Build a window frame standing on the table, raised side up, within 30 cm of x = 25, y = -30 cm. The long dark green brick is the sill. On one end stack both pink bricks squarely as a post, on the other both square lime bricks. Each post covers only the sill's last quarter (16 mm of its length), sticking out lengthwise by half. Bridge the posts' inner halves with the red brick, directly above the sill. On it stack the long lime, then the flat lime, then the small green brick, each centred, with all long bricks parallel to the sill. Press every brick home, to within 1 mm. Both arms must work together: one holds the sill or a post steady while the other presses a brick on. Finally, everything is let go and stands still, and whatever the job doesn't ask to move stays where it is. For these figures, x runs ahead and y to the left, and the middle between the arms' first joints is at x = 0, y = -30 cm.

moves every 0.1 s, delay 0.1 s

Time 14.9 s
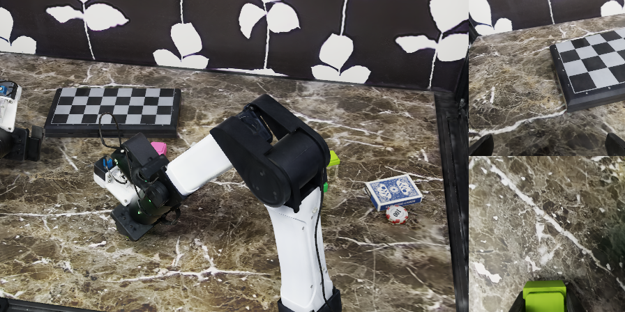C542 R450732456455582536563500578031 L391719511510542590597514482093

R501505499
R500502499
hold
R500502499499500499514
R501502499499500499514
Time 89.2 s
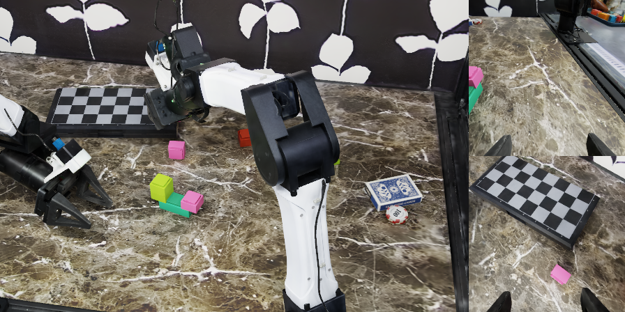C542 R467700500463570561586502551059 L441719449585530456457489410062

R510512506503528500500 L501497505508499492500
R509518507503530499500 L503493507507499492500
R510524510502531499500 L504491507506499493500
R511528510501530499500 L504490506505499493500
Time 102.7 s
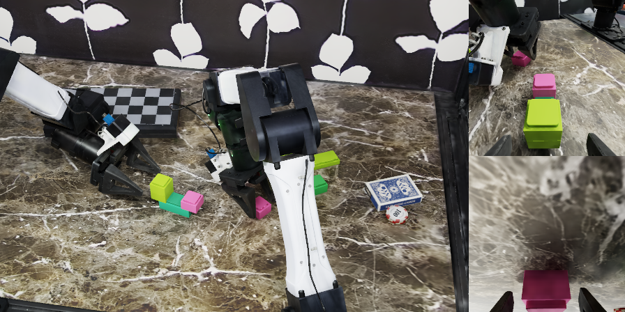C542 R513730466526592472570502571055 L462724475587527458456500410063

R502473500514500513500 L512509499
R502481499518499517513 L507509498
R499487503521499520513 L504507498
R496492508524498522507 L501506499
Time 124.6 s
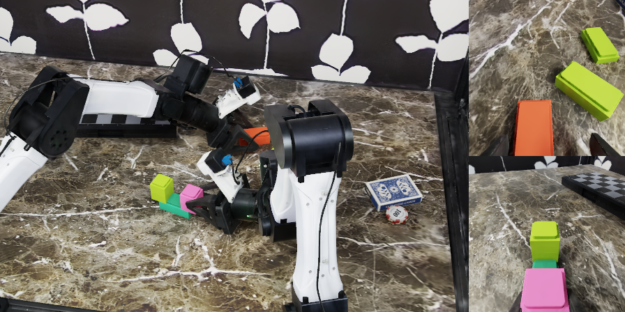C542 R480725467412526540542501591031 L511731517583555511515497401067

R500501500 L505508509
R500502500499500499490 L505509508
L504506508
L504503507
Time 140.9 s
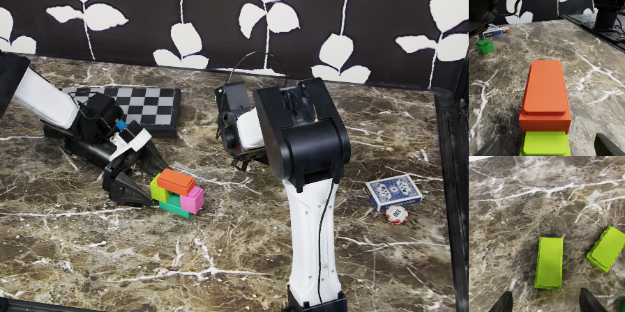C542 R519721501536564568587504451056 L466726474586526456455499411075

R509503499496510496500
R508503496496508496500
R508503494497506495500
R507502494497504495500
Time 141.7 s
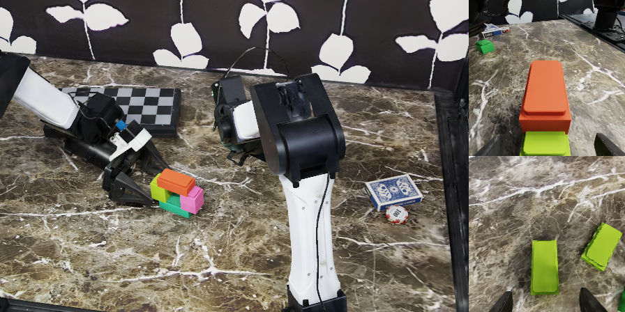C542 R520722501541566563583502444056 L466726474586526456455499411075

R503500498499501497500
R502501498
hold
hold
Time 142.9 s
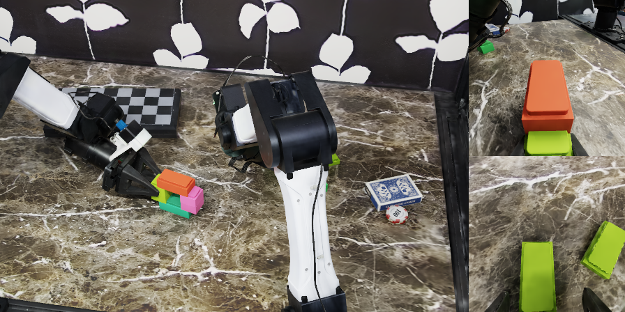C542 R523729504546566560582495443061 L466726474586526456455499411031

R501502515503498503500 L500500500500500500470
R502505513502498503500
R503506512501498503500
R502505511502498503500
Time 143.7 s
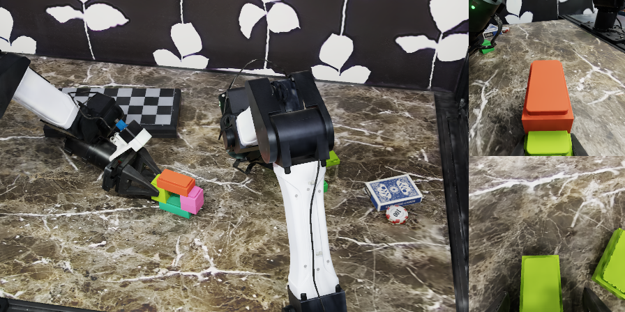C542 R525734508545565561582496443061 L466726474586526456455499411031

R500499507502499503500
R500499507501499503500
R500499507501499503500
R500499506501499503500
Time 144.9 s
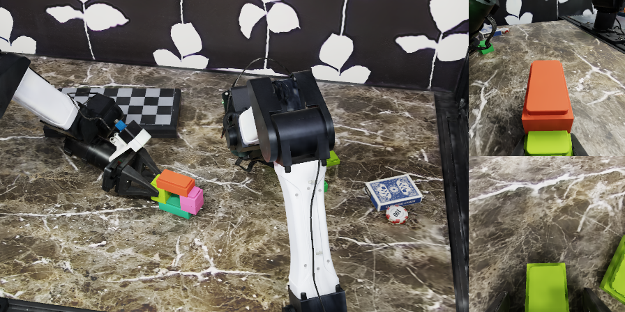C542 R525733509543566562583499444061 L466726474586526456455499411031

R500500500500500499460
R500500500500500500460
R500500500500500500469
R500500500500500500470
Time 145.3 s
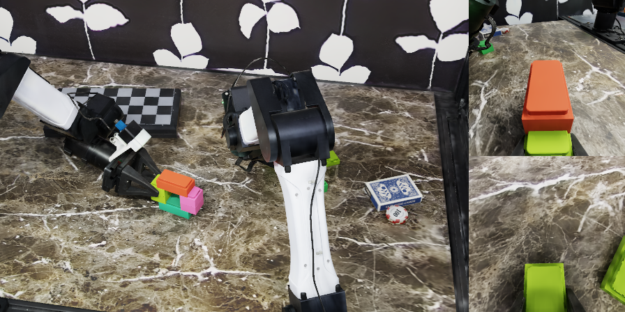C542 R525733509543566562583499444031 L466726474586526456455499411031

R500500500500500500470
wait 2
R500494500
R500488499
R495479495500495500490
R490471491500491499490
R482466484501483500490
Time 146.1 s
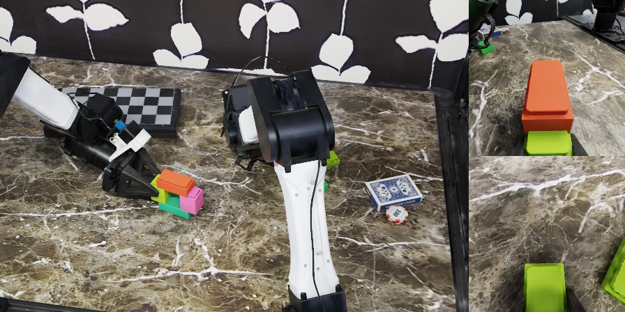C542 R524732509542566563584498446031 L466726474586526456455499411031

R476467478501477500490
R470472475501473500490
R464476477501470500490
R462476478502469500490
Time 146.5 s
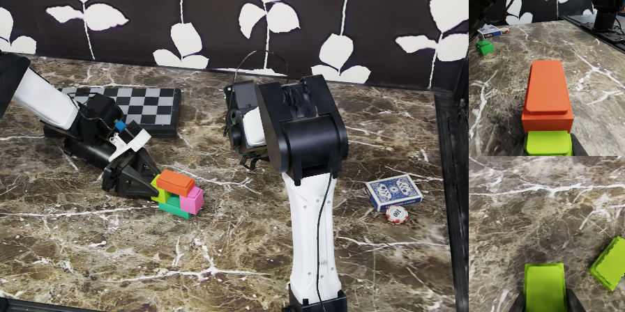C542 R518724502527566570594498465031 L466726474586526456455499411031

R463476478502469501490
R463475478502469501490
R462475477502468501490
R461476475502468501490
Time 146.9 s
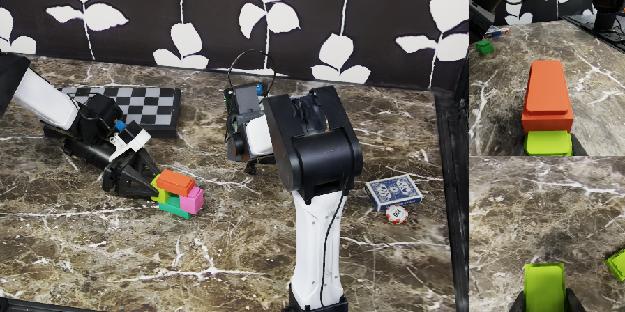C542 R510718496506566575600499493031 L466726474586526456455499411031

R461478473502468501490
R462480471501468500490
R463483469500468500490
R463484467499467500490
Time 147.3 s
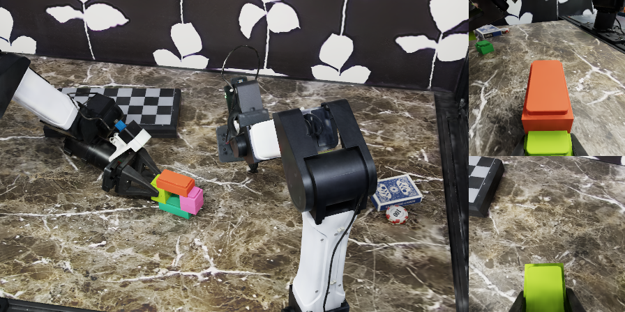C542 R500710491485564576598499521031 L466726474586526456455499411031

R463485465499467500490
R463486464498467500490
R463485463498467500490
R463484464499467500490
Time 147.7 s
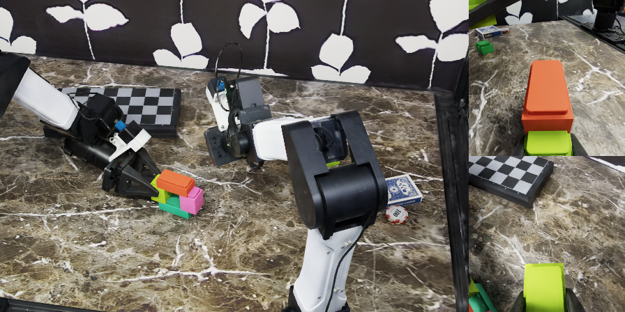C542 R491707483464565567588498548031 L466726474586526456455499411031

R463479465500467501490
R463475467501467502490
R464475466501467503490
R469487469501467503490
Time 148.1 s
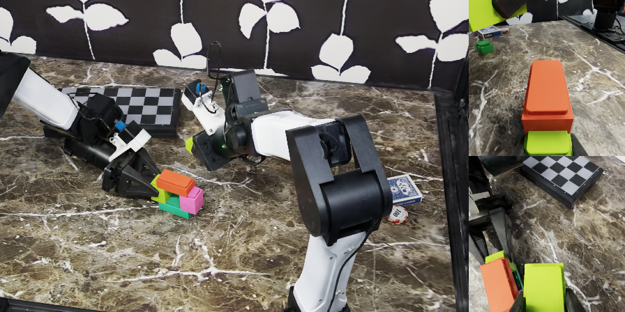C542 R482702476447565554570498571031 L466726474586526456455499411031

R474499472500467503490
R478511480499473502490
R481517487499480502490
R485515492499486502490
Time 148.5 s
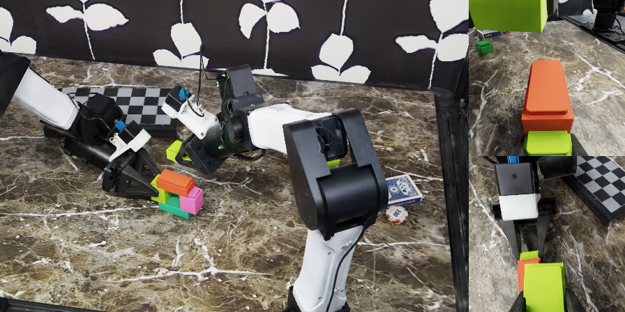C542 R476705472435566538550499587031 L466726474586526456455499411031

R487507494501490503490
R488503496502493504490
R488501497502495504490
R489503496501496504490
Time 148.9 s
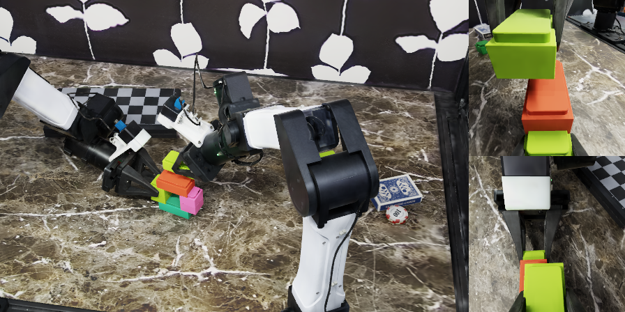C542 R474708473433565536546498589031 L466726474586526456455499411031

R489506494499496503490
R489508493499496503490
R490507492498496502490
R492506491498497502490
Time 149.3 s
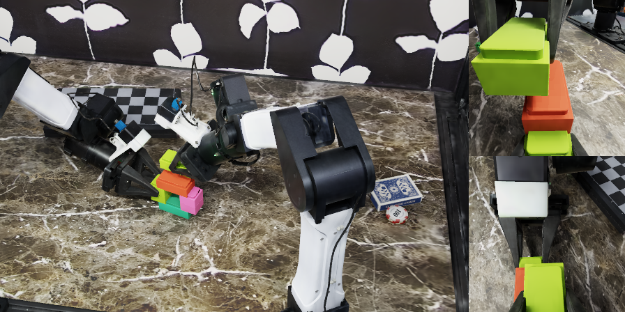C542 R473710474433565536545497589031 L466726474586526456455499411031

R494505490498497502490
R495504491498497503490
R495505490498497502490
R495504490498497502490
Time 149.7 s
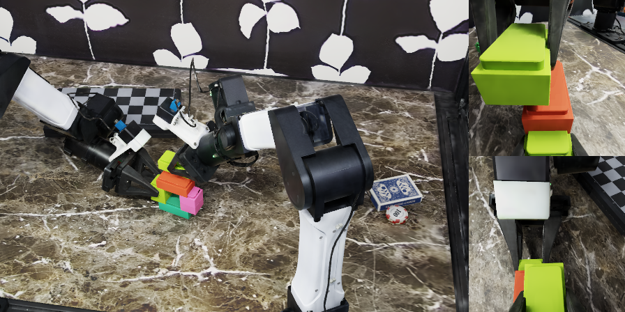C542 R472710475432564536545497589031 L466726474586526456455499411031

R496504489497497502490
R495503489497497502490
R495503489497497502490
R496503490498498502490
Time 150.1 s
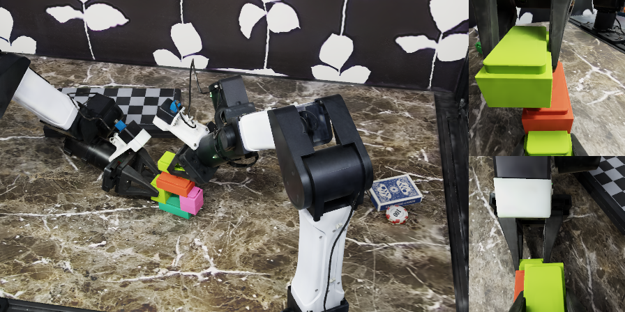C542 R472711474432564535544498590031 L466726474586526456455499411031

R497501493
R498498497
R499495500
R499495501
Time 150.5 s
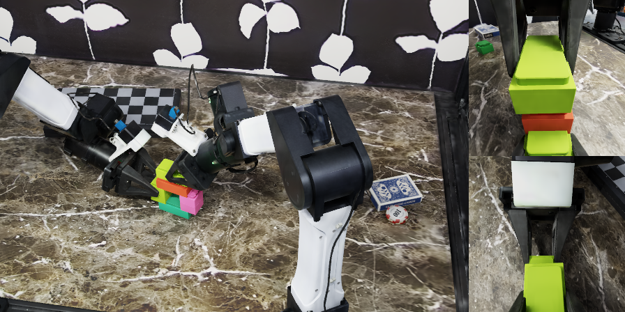C542 R471713472431564532542500591031 L466726474586526456455499411031

R499495501
R500496501
R500496501
R500496501
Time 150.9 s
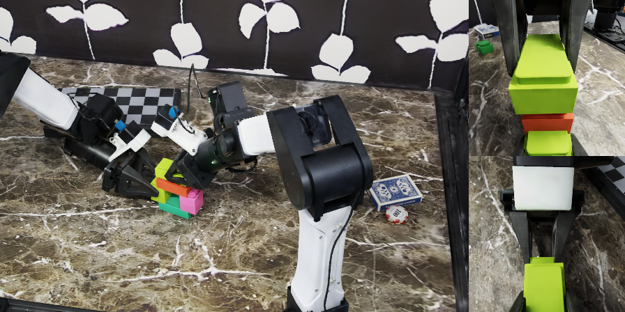C542 R471712472430564533543500591031 L466726474586526456455499411031

R500498501
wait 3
R501502499
R501504498499500499490
R501506497
R501508497497500499490
R502508497497500499490
R502508497
R502508497
R502508497
R502508497
R502508497
R502508497
R502508497
R502507498
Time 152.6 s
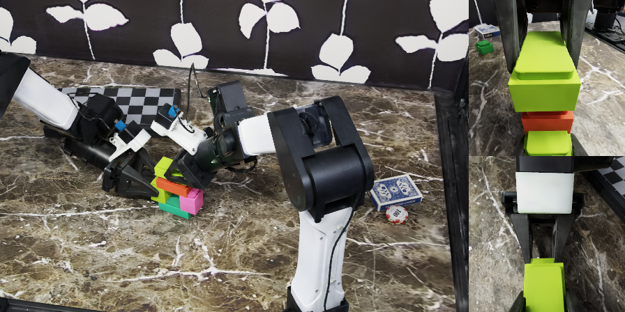C542 R471712471430564533542500591031 L466726474586526456455499411031

R501506498
R501504499
hold
hold
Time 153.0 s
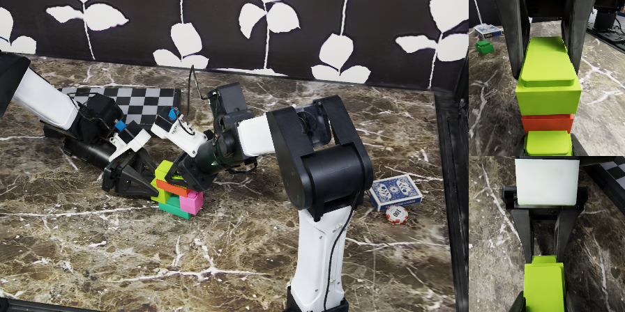C542 R471713471430564532542501591031 L466726474586526456455499411031

hold
R501504498499500499490
R502508496497500498490
R503512495497500498490
R505516493496501498490
R505517493496501499490
R505518492496501500490
R506518492496501499490
R506517493496501499490
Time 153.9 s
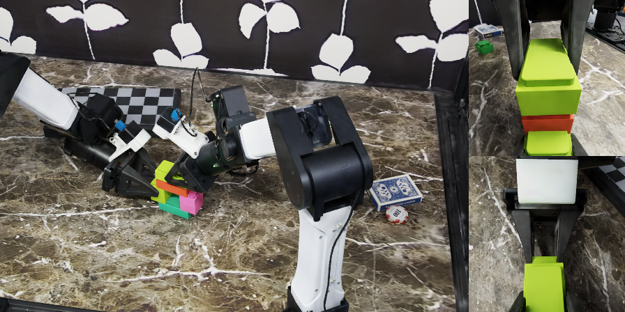C542 R471713471428561533542501591031 L466726474586526456455499411031

R506517493496501498490
R506517493495501497490
R506517493495501496490
R506517493495502496490
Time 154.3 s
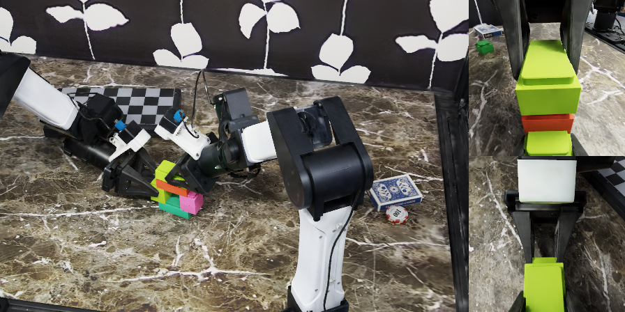C542 R471713471427559533542501591031 L466726474586526456455499411031

R506516493494502494490
R505516493492502491490
R505516493492501490490
R505515493492501489490
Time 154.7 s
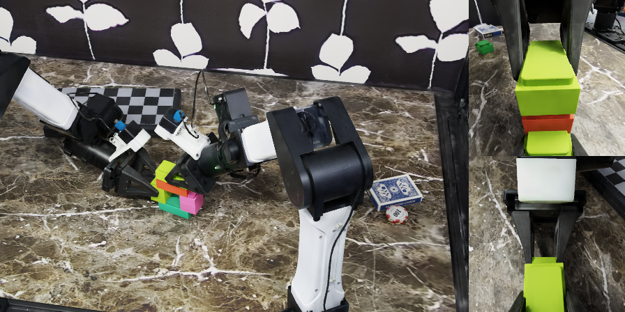C542 R471714471428561532542502591031 L466726474586526456455499411031

R505513493493501491490
R504512494495501493490
R502505497498500496490
R500500500501500498490
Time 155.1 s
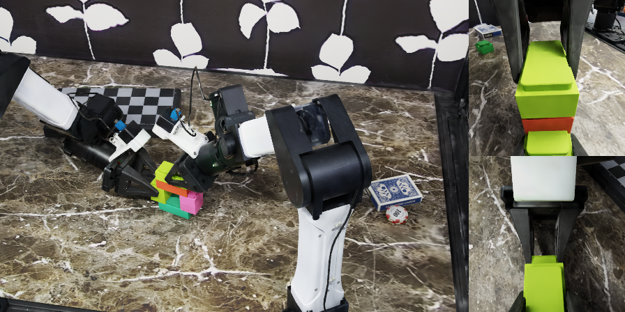C542 R471714471429563531542502591031 L466726474586526456455499411031

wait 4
R501500500501500498514
R501500500501500498513
R500500499500500498512
R498493504503500501500
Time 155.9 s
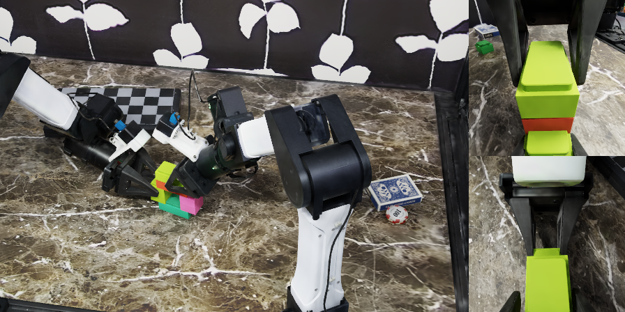C542 R472717469433568529543504590043 L466726474586526456455499411031

R497490506504500503500
R497489507504499503500
R501485505504499503522
R505481502504499503522
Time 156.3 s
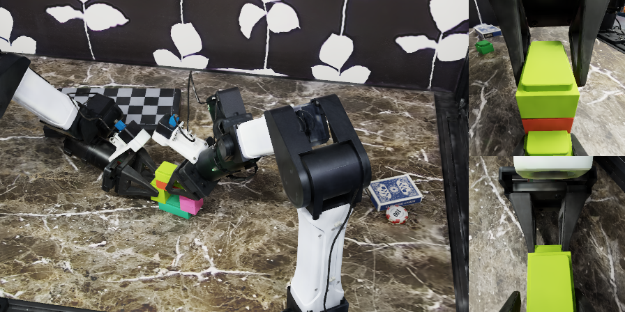C542 R472717469433568529543503590053 L466726474586526456455499411031

R510472498504502503511
R515463495503504503500
R513459495502511503478
R510462496500517502478
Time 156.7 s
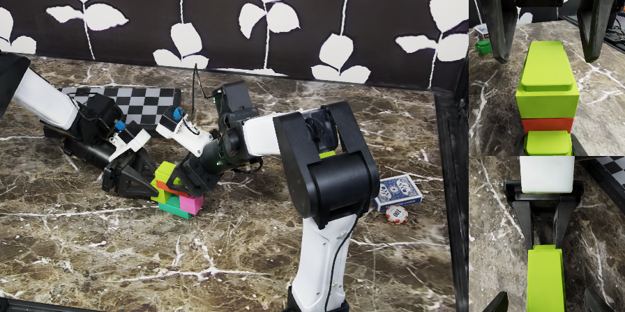C542 R475708469433565535545499589054 L466726474586526456455499411031

R508467498498523501489
R507470500497527501500
R512479506497530501500
R519485512498532501500
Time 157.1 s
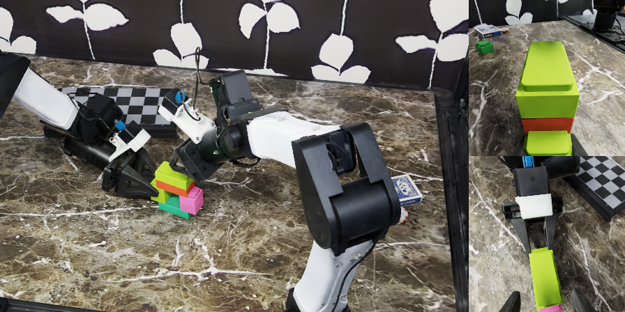C542 R476699467441565548562499578043 L466726474586526456455499411031

R526494518499534501500
R530500519500534502500
R532505519501533502500
R533506520502533502500
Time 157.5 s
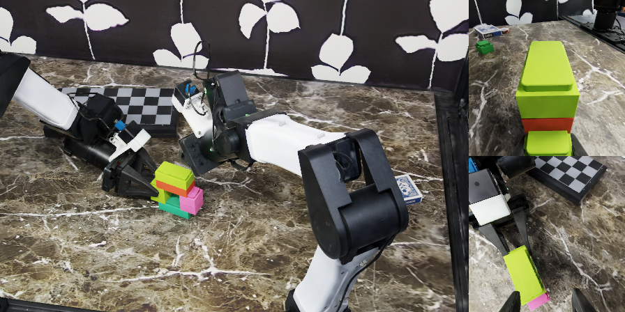C542 R483701471458568560582500557043 L466726474586526456455499411031

R532502522503532502500
R532502523504532503500
R532505523504533502500
R534509522503533502500
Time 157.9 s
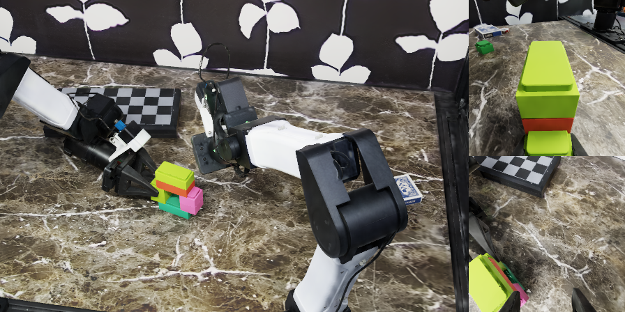C542 R491704476477567570595499532043 L466726474586526456455499411031

R535509521503533502500
R535507521504533502500
R535506520504533502500
R536505521504534501500
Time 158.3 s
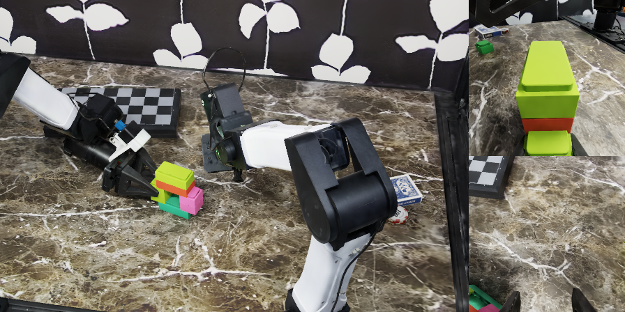C542 R499709480497569572600498505043 L466726474586526456455499411031

R537501523505534501500
R536498524507534501500
R537499521506534501500
R538501518505534501500
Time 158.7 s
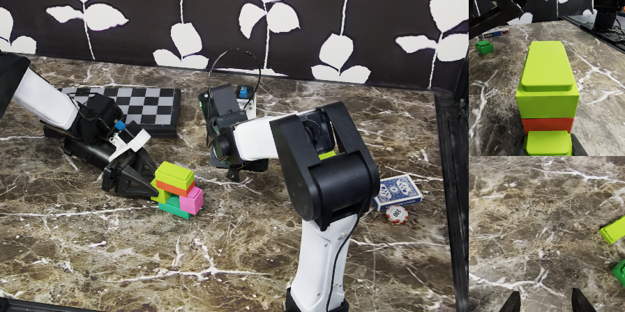C542 R507713486519568571597498477043 L466726474586526456455499411031

R538503517505534500500
R538503516504534499500
R538504514504534499500
R539505513504534499500
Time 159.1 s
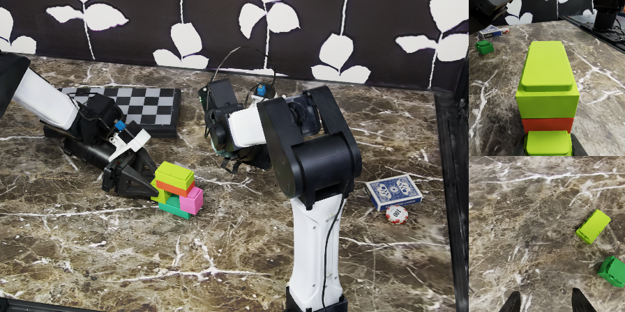C542 R515716492538568563586498450043 L466726474586526456455499411031

R540505511503534498500
R540506510502534498500
R538506508502533497500
R536506505502530497500
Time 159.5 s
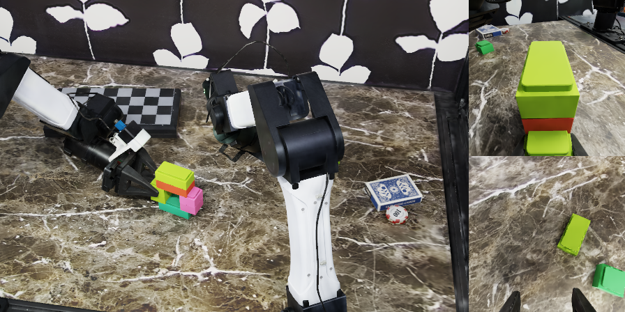C542 R524719498554568550568500426043 L466726474586526456455499411031

R530504500501524496500
R528503498501521496500
R525501498500519495500
R523501499500517495500
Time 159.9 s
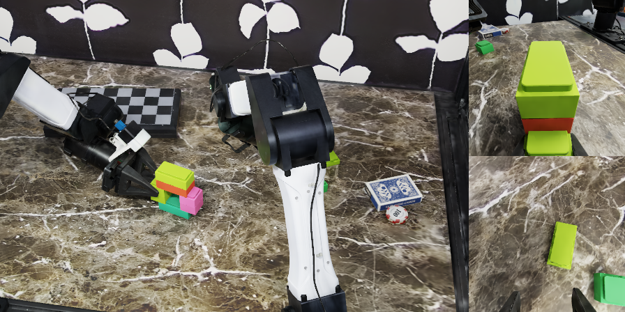C542 R530722500562568539552501415043 L466726474586526456455499411031

R522501498500515495500
R520500496500514495500
R517498496500511495500
R517498497500510495500
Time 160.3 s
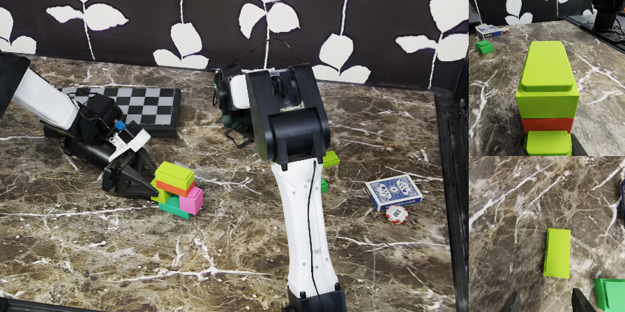C542 R532723501566568532542501409043 L466726474586526456455499411031

R517499497499510495500
R518499498499511495500
R516499497499509495500
R514498495499506494500
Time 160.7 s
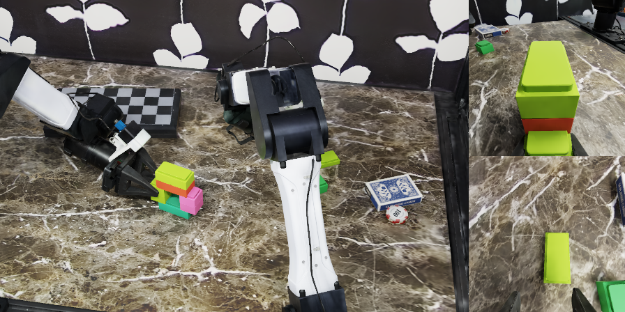C542 R534724502568568528536502407043 L466726474586526456455499411031

R512497494499504494500
R512496495499504494500
R511497495499504494500
R511497495499504494500
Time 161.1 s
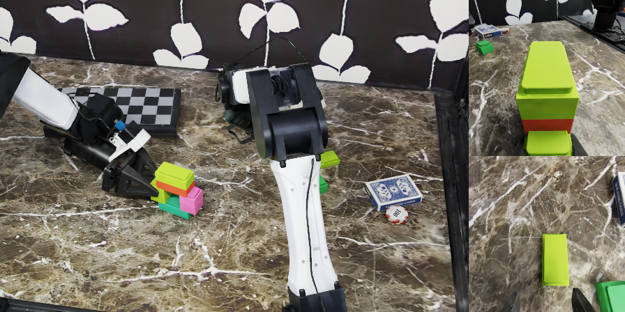C542 R535724502569567526535501406043 L466726474586526456455499411031

R509497497499503495500
R507498499499502497500
R504498500
hold
